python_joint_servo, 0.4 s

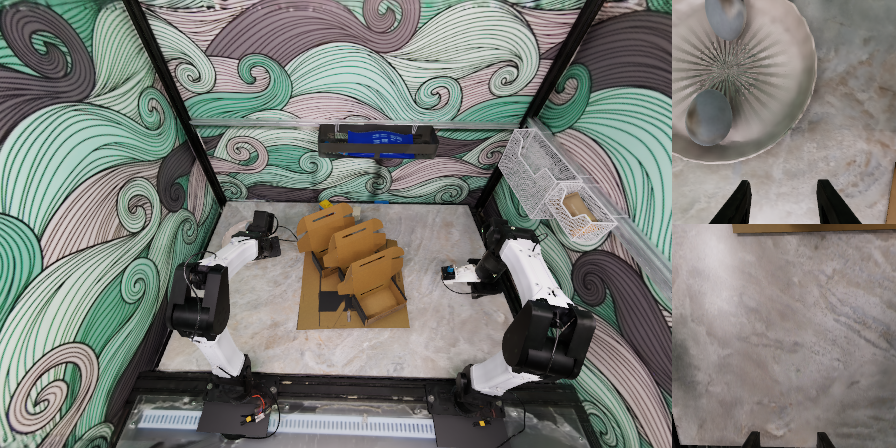R joints -10 90 76 -77 0 -101, 262 -352 141, -1 0 -100, 100 1 -1, 39. L joints -4 98 65 -27 -11 -17, 416 306 87, 50 16 -85, 28 -96 -1, 45. Camera -139 30 882, 65 4 -76, 5 -100 -1
right.servo_j([-0.180, 1.566, 1.329, -1.352, -0.002, -1.762])
right.gripper.move(0.039)
left.servo_j([-0.067, 1.719, 1.130, -0.465, -0.195, -0.297])
left.gripper.move(0.045)

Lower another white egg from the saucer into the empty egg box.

right.gripper.move(0.040)
left.servo_j([0.055, 1.904, 1.387, -0.526, -0.082, -0.100])
